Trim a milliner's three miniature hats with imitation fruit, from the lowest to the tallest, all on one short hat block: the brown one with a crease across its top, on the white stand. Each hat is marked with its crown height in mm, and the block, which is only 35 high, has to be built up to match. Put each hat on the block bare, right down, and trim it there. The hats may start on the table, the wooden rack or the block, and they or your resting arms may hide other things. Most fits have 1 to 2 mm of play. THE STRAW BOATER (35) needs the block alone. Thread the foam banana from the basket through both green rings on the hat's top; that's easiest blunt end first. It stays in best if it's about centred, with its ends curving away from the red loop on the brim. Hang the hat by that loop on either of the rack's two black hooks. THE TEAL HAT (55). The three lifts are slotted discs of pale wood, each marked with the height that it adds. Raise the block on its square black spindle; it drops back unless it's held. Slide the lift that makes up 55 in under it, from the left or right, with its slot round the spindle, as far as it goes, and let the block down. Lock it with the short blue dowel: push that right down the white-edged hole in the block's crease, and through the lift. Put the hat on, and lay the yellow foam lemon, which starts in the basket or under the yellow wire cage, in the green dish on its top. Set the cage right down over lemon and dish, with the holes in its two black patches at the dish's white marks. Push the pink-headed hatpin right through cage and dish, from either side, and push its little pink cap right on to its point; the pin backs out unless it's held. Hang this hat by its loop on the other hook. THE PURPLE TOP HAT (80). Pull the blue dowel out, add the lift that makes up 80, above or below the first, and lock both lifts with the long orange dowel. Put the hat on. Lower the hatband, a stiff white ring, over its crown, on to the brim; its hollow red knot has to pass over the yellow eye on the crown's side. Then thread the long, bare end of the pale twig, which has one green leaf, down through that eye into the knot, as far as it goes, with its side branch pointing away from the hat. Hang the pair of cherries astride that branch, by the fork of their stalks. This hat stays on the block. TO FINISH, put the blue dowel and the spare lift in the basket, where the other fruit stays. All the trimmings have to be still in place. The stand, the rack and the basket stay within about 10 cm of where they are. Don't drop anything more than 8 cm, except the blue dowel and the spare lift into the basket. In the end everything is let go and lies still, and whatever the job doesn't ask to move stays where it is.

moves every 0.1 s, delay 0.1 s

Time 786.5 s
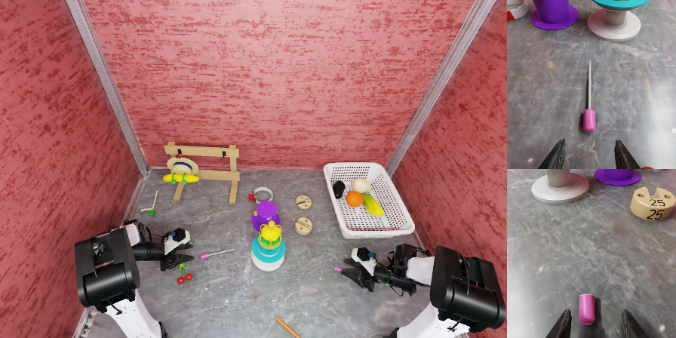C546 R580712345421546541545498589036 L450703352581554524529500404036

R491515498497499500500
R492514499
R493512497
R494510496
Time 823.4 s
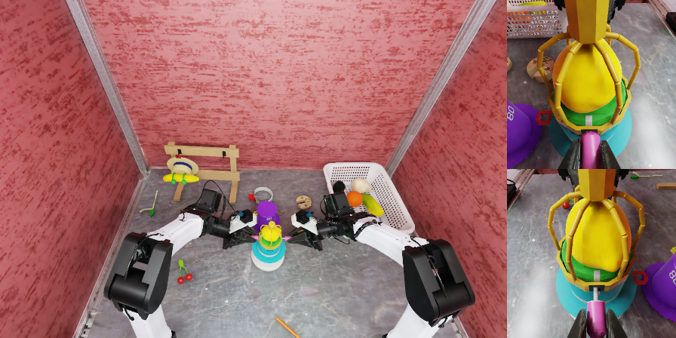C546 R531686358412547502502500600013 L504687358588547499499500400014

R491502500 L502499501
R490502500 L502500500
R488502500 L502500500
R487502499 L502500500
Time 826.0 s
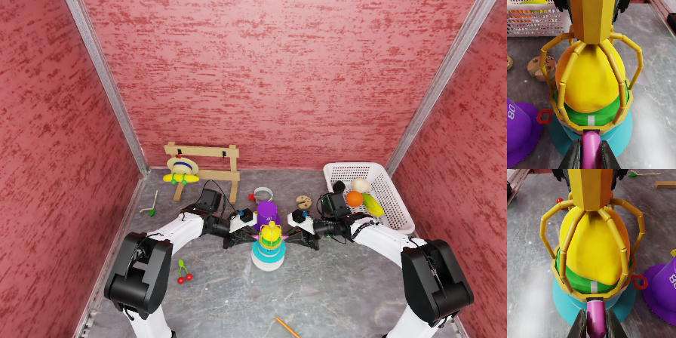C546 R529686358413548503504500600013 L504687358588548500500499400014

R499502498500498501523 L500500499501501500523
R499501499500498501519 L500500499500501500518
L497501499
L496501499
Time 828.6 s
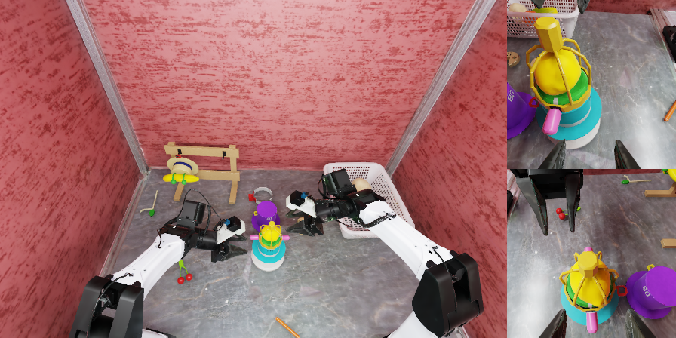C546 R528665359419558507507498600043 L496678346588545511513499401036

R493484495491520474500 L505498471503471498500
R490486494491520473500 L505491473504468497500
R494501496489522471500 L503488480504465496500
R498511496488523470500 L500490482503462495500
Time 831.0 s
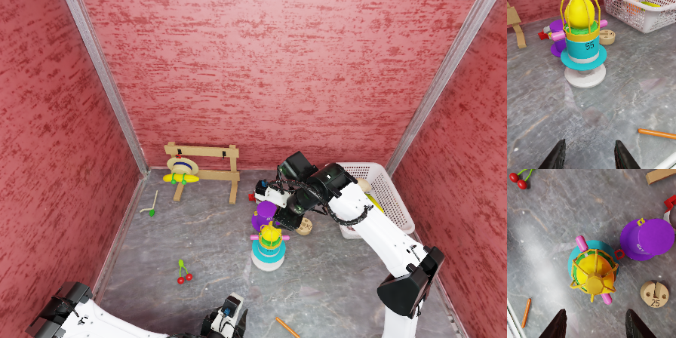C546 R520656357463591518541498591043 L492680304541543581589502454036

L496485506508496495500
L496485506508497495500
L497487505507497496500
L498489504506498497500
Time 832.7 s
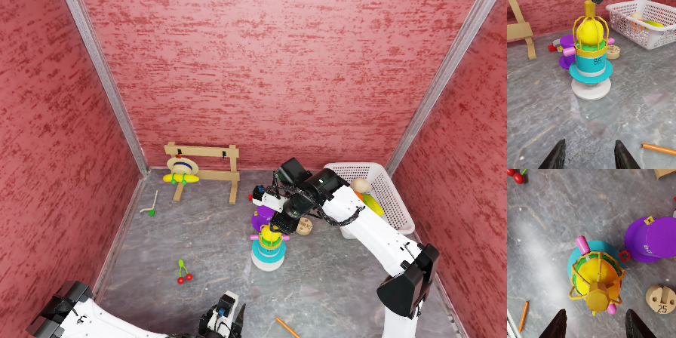C546 R518663357463592516540500592043 L491676306539535585591501458036

R494505504
R496504503
R497504503
R497504503
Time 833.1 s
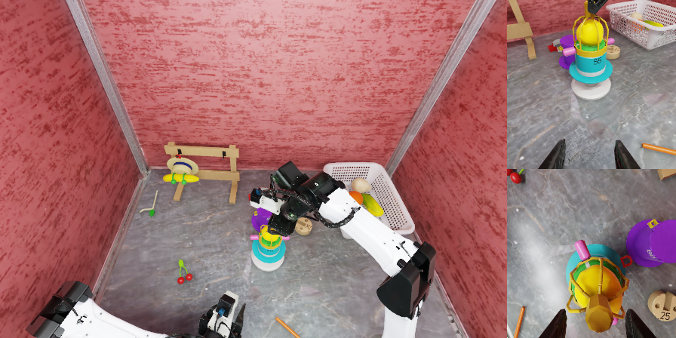C546 R516666358463591516539499592043 L491676306539535585591501458036

R497503503
R497500502
R498498502
R499497501
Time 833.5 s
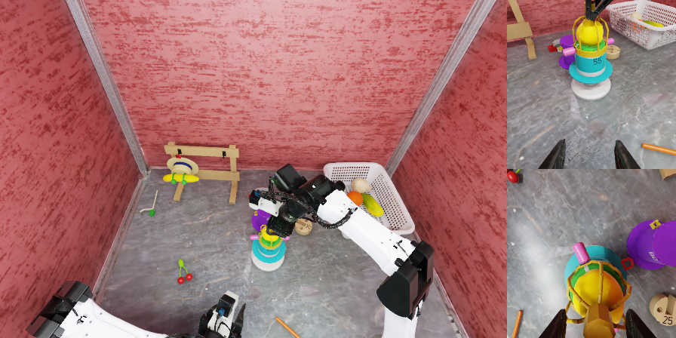C546 R516668358463591517539499592043 L491676306539535585591501458036

R500497501
R500497501
R501497500
R501497500
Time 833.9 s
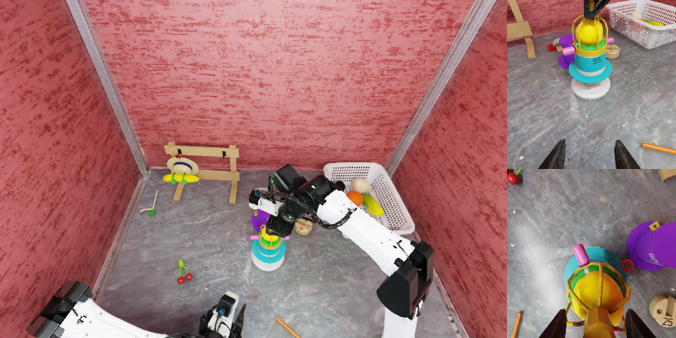C546 R515668358462591517539499592043 L491676306539535585591501458036

R501497500
R501497500
R501497500
R501497500
R501497500
R501497500
R501497500
R501497500
R501497500
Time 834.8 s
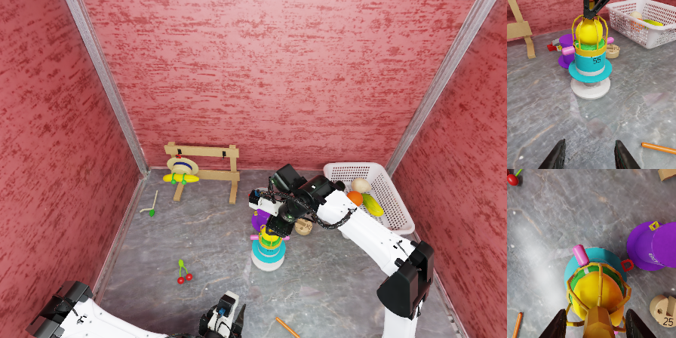C546 R515668358462591517540499592043 L491676306539535585591501458036

hold
hold
hold
hold
R500500501500500500465
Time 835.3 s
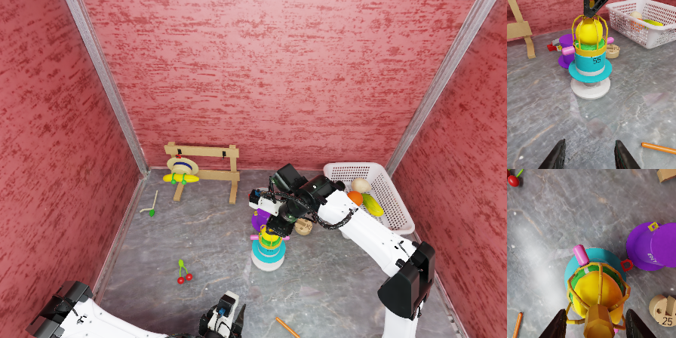C546 R515668358462591517540499592043 L491676306539535585591501458036

R500500501500500500465
R500500500500500500480
R500500500500500500490
R500500500500500500490
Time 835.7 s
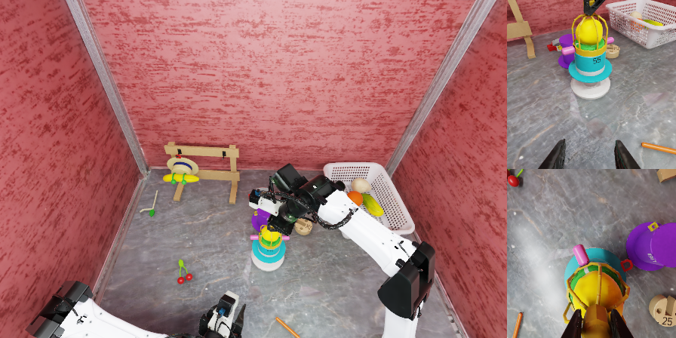C546 R515668358462591518540499592020 L491676306539535585591501458036

R500500500500500500490
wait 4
R501495501
R501489501
R501479501
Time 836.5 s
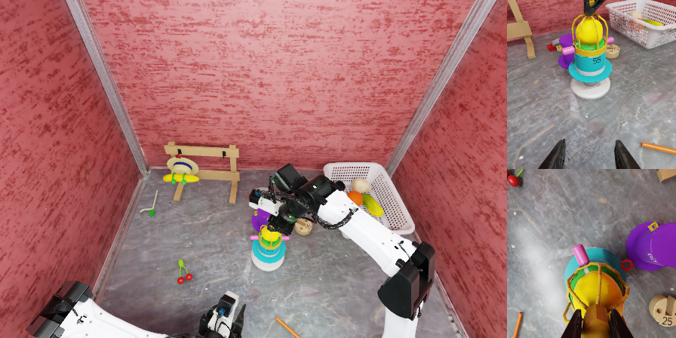C546 R515667358462591518540499592020 L491676305539535585591501458036

R501474501
R500474501
R501480500497500498490
R500483500496499498490
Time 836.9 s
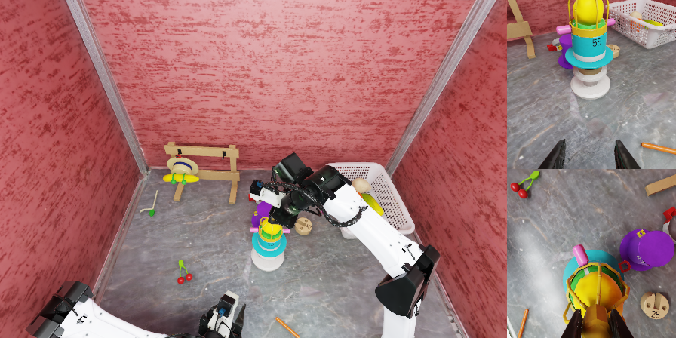C546 R515656358460589520540497592020 L491676305539535585591501458036

R501483499496499498490
R501493498496499497490
R502504496495499497490
R502512496494499496490
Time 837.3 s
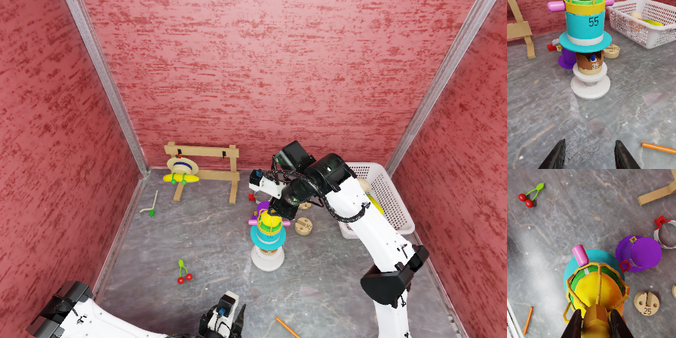C546 R515647358459589521540497592020 L491676305539535585591501458036

R500513500496499497490
R498511502497499499490
R497508503
R497508503
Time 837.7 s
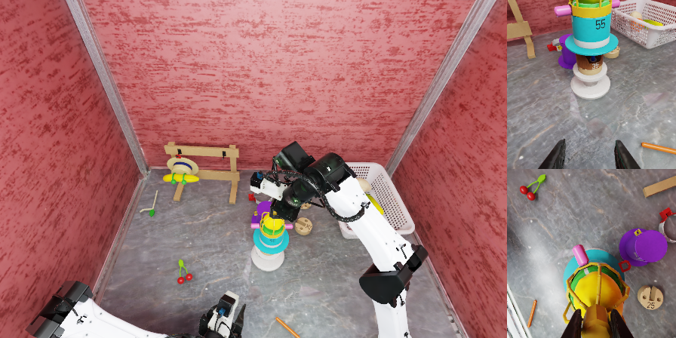C546 R516648357461590519540498592020 L491676305539535585591501458036

R497506503
R497504502
R498501502
hold
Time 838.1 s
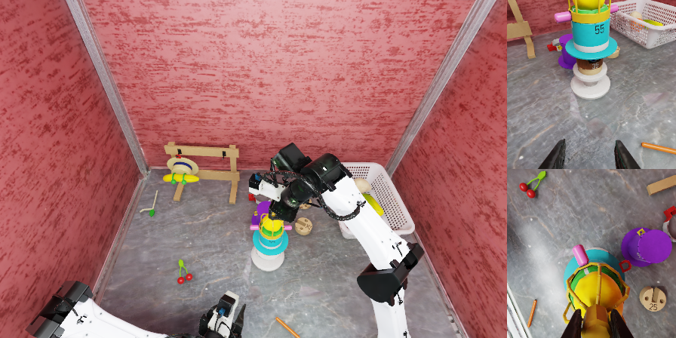C546 R515651358462591517539499592020 L491676305539535585591501458036

hold
hold
hold
hold
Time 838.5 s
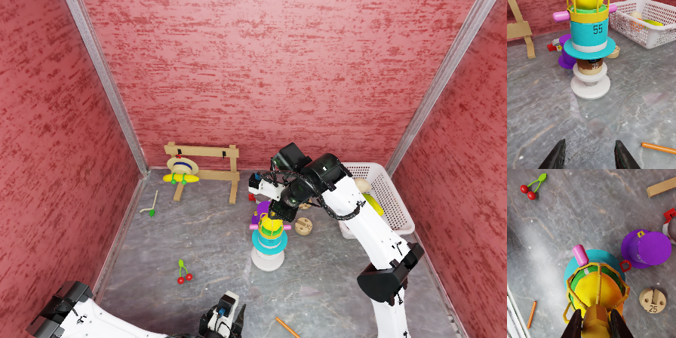C546 R515650358461590517539499592020 L491676305539535585591501457036

hold
R500492500503501501490
R499484500505501504490
R493480500508501504490
R489477499511501504490
R478473497517502503490
R468471496522502503490
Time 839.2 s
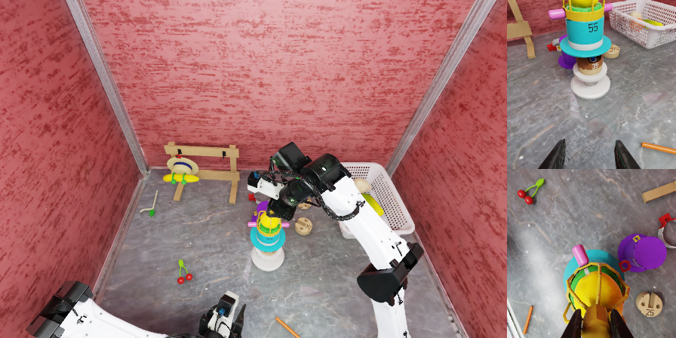C546 R513650360460589521539496592020 L491676305539535585591501457036

R460468495525503503490
R459467499527504503490
R470468505524506504490
R470469511526507504490
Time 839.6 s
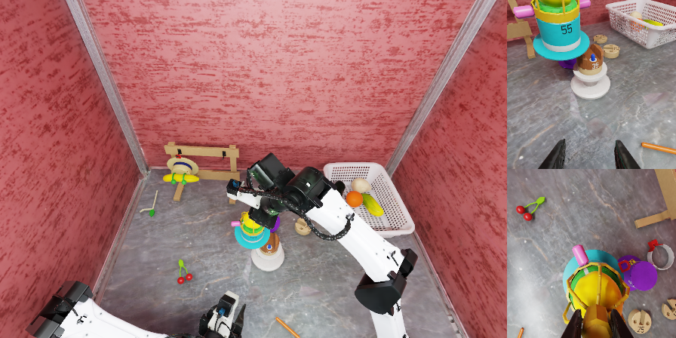C546 R500646355459584535535479591020 L491676305539535585591501457036

R466472515528508504490
R473476514523508503490
R469484516523507503490
R469489522525507502490
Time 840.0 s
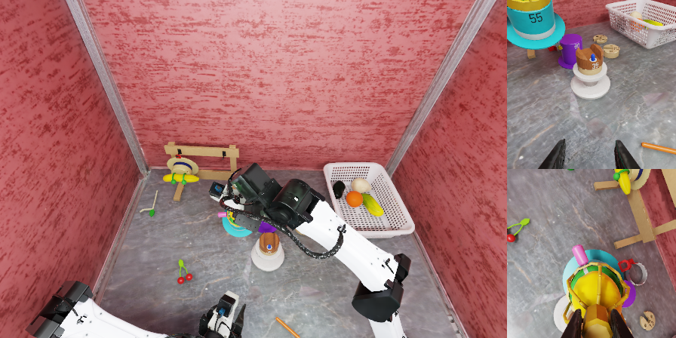C546 R490642356459575551536462585020 L491676305539535585591501457036

R468493530530508503490
R465496533532506503490
R469499538533506503490
R472491542535506506490
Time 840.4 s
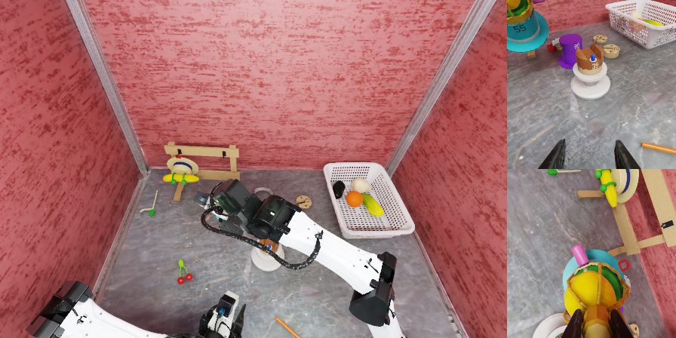C546 R482650362463565566535444575020 L491676305539535585591501457036

R479483536530506508490
R479483535529505508490
R480483534528505508490
R483486532526505507490
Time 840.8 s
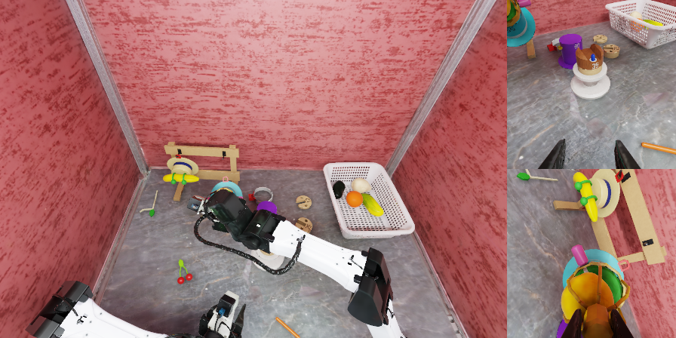C546 R475655371462549579535429561020 L491676305539535585591501457036

R486490529523505506490
R490489525520505506490
R493484523518506507490
R497482521516506507490
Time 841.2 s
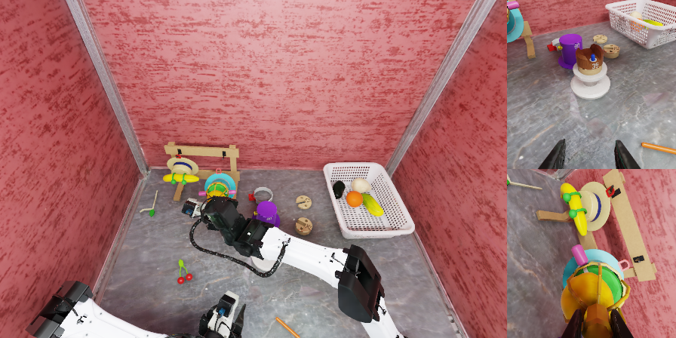C546 R470660377461535585534420549020 L491676305539535585591501457036

R498482518514506507490
R501483513510505506490
R502485511508505506490
R503488511506505505490
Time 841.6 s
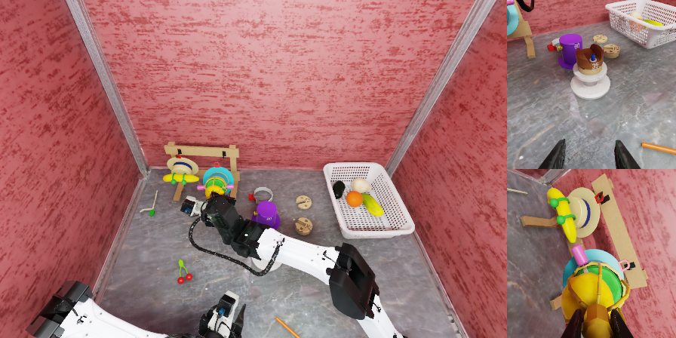C546 R468659381461527588536417542020 L491676305539535585591501457036

R503491512506505505490
R503494512505505504490
R503493511505505504490
R503489508504504505490
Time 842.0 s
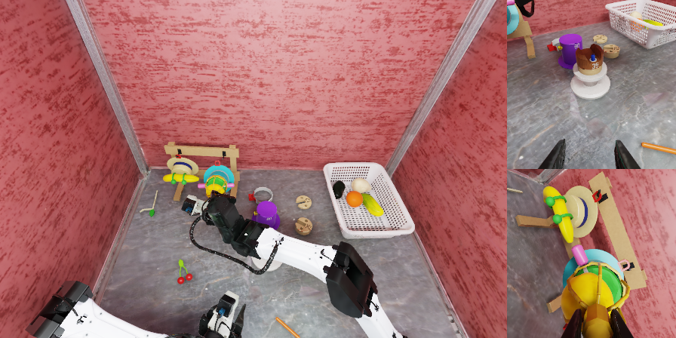C546 R468661383462526589536416540020 L491676305539535585591501457036

R502486506504504505490
R502484505505504506490
R501484504505504506490
R501484504504504506490
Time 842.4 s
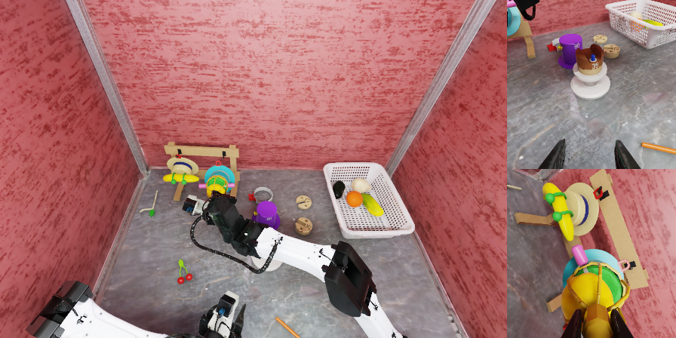C546 R469662384462526589536416540020 L491676305539535585591501457036

R502486504504504505490
R502487504503503504490
R501489503503503504490
R500491502502502503490
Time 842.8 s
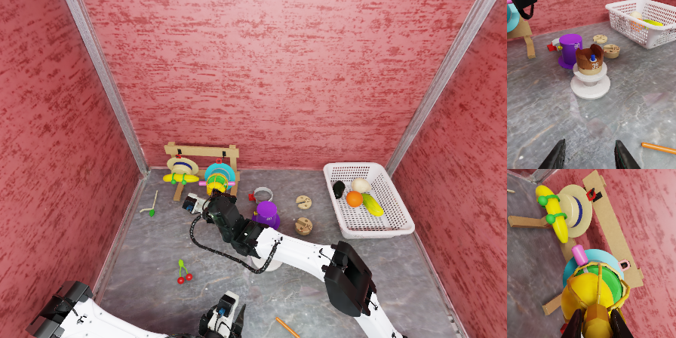C546 R469660385463523590539416537020 L491676305539535585591501457036

R500493501
R499495500
R499496499
R499498499
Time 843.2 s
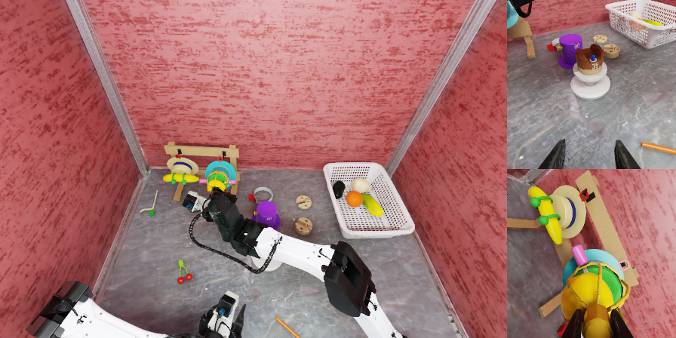C546 R469658385465521591541416535020 L491676305539535585591501457036

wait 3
R500501500
R500503501
R501504501501500500490
R501506502
R502508503501500501490
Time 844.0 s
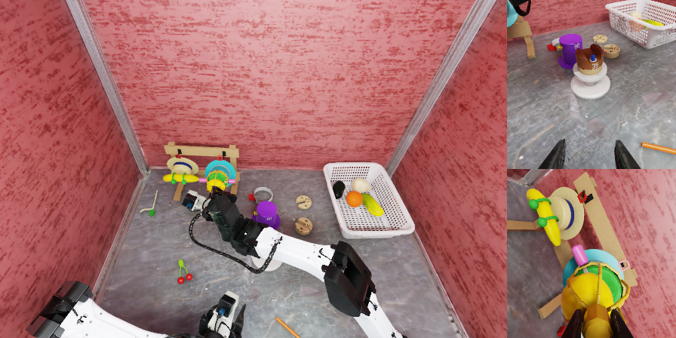C546 R469657385464520591543416534020 L491676305539535585591501457036

R503512503
R504515503
R504517504500501498490
R504517505
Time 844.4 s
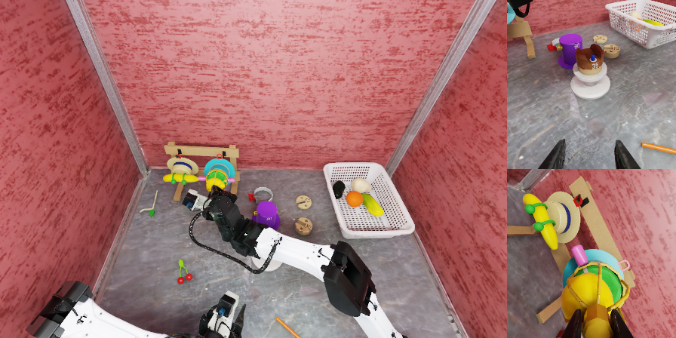C546 R469657386464517592545417533020 L491676305539535585591501457036

R504518505
R505518504
R505517503500501497490
R504515502500501497490
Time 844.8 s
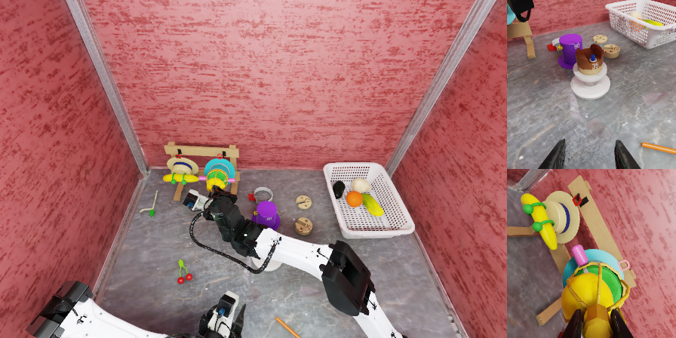C546 R469658386464516592546417532020 L491676305539535585591501457036

R504514502500501497490
R504513502499501497490
R504514502499500496490
R503513502499500496490
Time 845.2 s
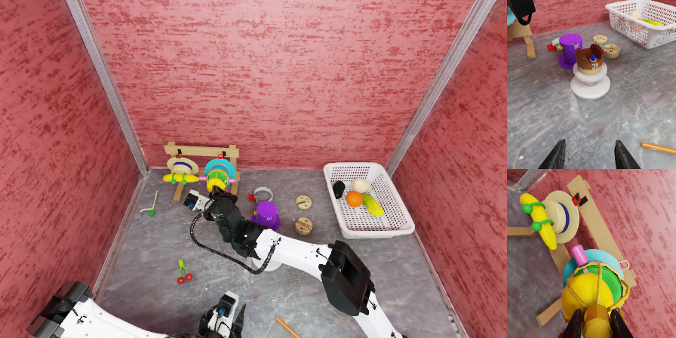C546 R469659386465516592546417532020 L491676305539535585591501457036

R503509502499500497490
R501504501
hold
hold
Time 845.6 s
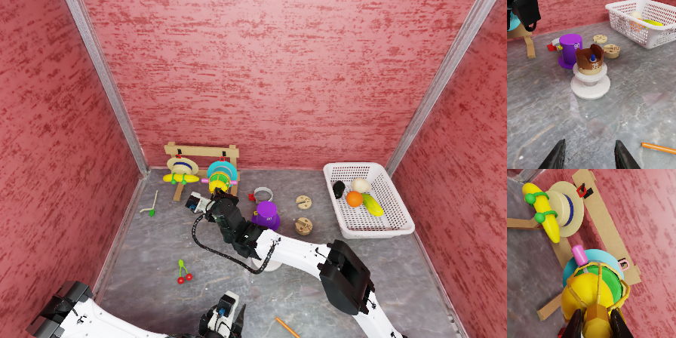C546 R470662387465517592544416532020 L491676305539535585591501457036

hold
R499500500
R499501501
R499502502
R500503503
R500504503
R499503504
R499503504
R498503504
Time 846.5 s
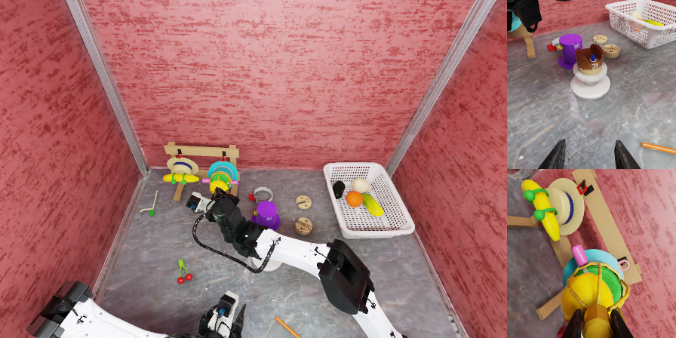C546 R471663388466518592544416532020 L491676305539535585591501457036

R498502504
R498501504
R498500504
R498500504
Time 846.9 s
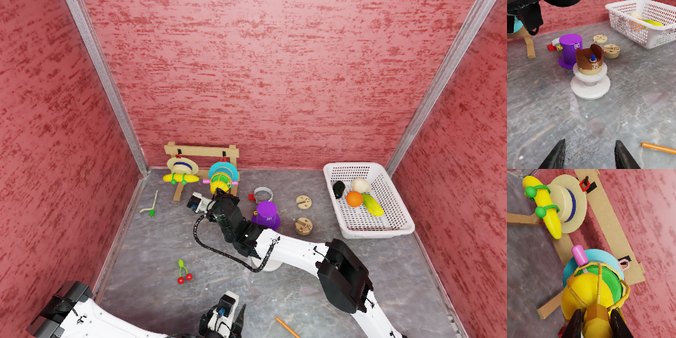C546 R471664389466518592543416533020 L491676305539535585591501457036

R498500504
R497500504
R497499503
R497498502
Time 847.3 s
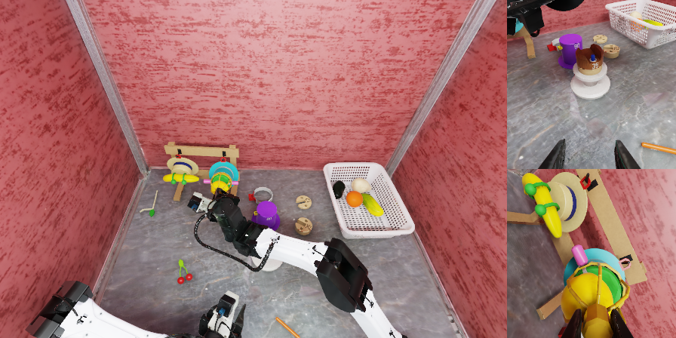C546 R471665390466518592543416533020 L491676305539535585591501457036

R497496501
R497496501
R497496501
R497496501
R498496501
R498495501
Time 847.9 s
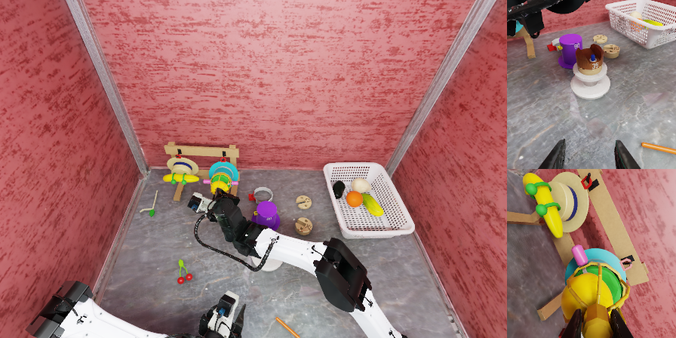C546 R471666390466518592543416533020 L491676305539535585591501457036

R499496500
R499496500
hold
hold
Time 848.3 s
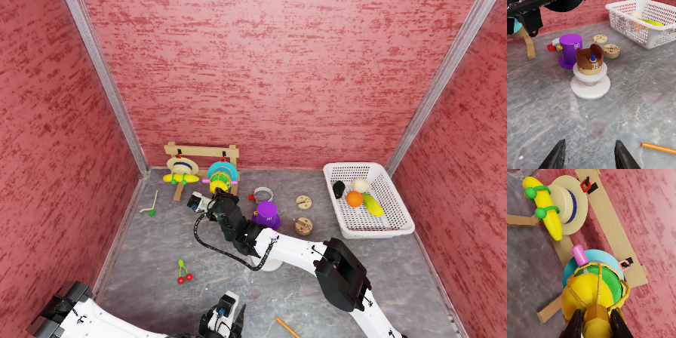C546 R470665390465518592543416533020 L491676305539535585591501457036

hold
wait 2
R501505502504501499490
R501509503507501499490
R501515504510501498490
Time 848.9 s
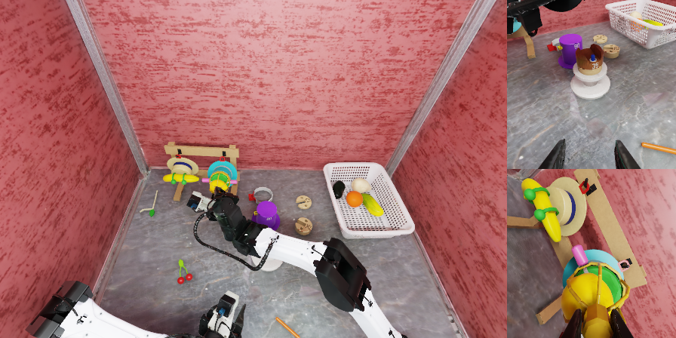C546 R470664390465516592544416532020 L491676305539535585591501457036

R502521505512502498490
R503521505513502498490
R503519505513502498490
R504512503510502498490
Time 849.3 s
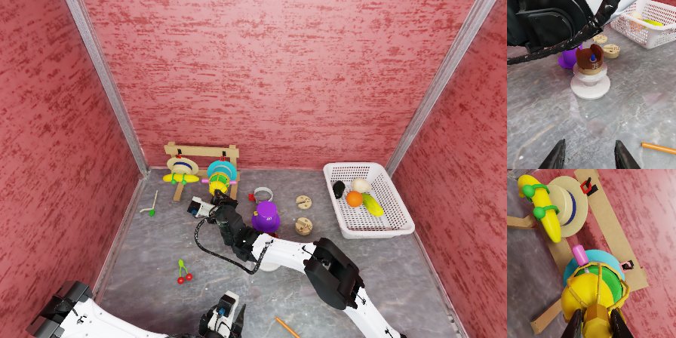C546 R469670392465507593543413523020 L491676305539535585591501457036

R505508503509502499490
R505507502509502499490
R505510503509501499490
R505512502506501498490
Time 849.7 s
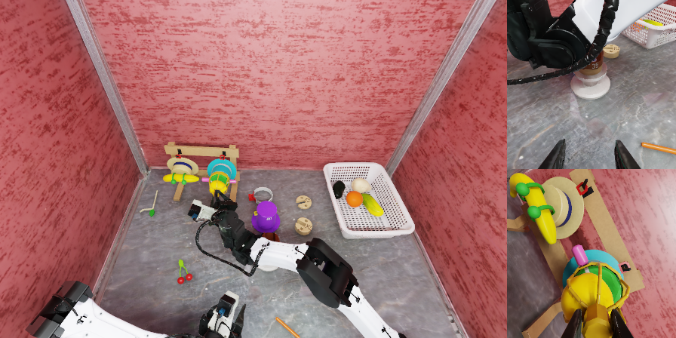C546 R469672393465499594543411515020 L491676305539535585591501457036

R505511501506501498490
R505510501506501498490
R504512501507501498490
R504512501506501498490
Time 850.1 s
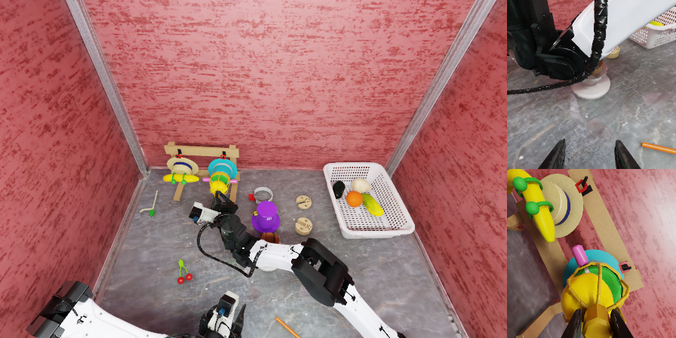C546 R469674394466493594543410509020 L491676305539535585591501457036

R504509500504500498490
R503504499
R503501499
R503503499
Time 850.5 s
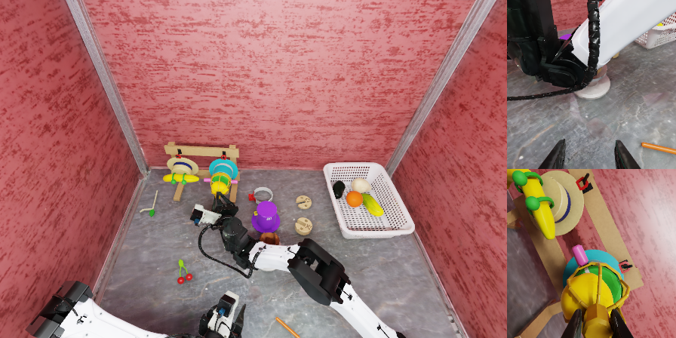C546 R470676394467490594543410506020 L491676305539535585591501457036

R503504499
R503504499
R502503499
hold
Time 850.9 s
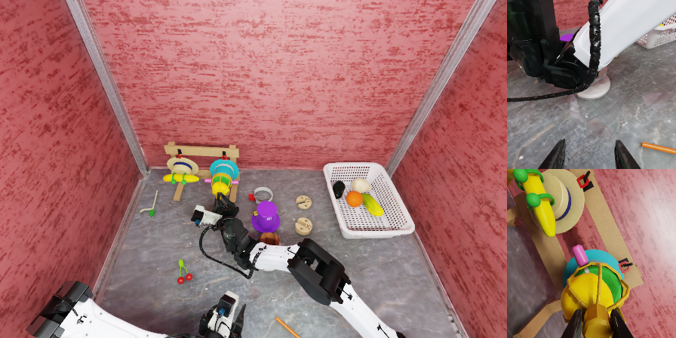C546 R471677394467490594542409505020 L491676305539535585591501457036

hold
hold
hold
R500498500500500500540
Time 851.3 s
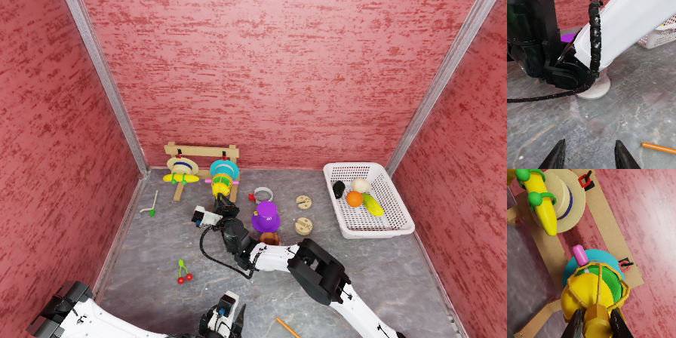C546 R471677394467490594541409505020 L491676305539535585591501457036

R500498500500500500540
R500499500500500500537
R499499500499500500512
R499500500499500500507
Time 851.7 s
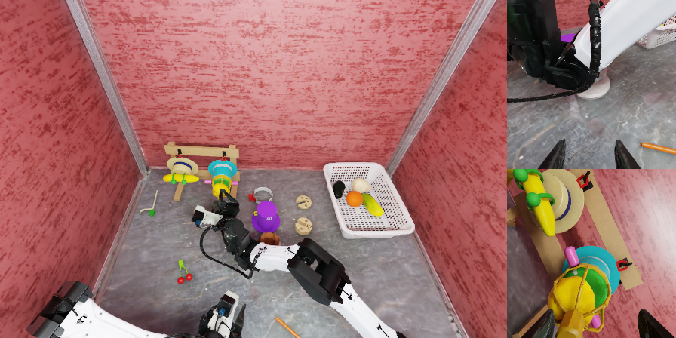C546 R471677394467489594542409504065 L491676305539535585591501457036

hold
hold
hold
hold
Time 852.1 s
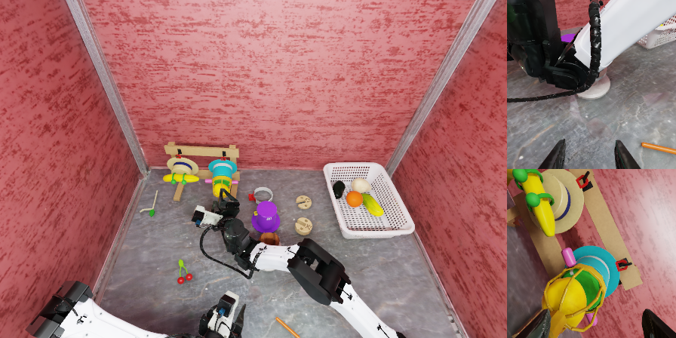C546 R471677394467489594542409504069 L491676305539535585591501457036

hold
hold
R500498500
R500497500
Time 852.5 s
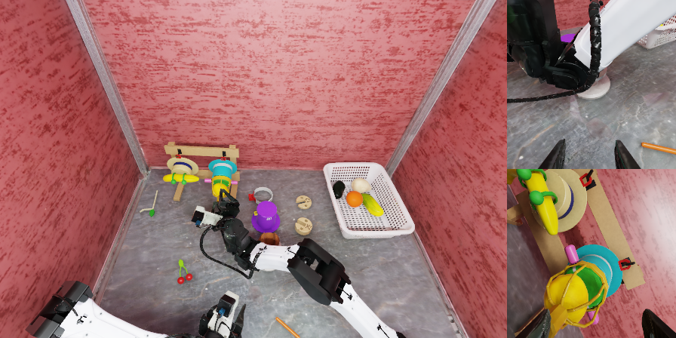C546 R471678394467491594541409505069 L491676305539535585591501457036

R500496500
R500496499
R500496499
R500496500
R499496499
R500497499
R500497500
R500497500
hold
